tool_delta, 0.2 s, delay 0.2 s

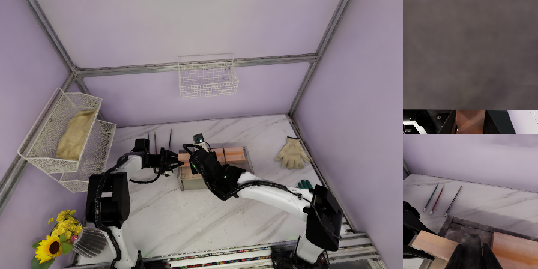R -27 642 424, -30 44 84, 94 -1 34, 22. L -100 703 425, 100 3 4, -4 2 100, 21. Camera 882, -1 78 63, 100 2 0

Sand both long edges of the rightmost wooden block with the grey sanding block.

R488499505500500500478 L504503501499502502479
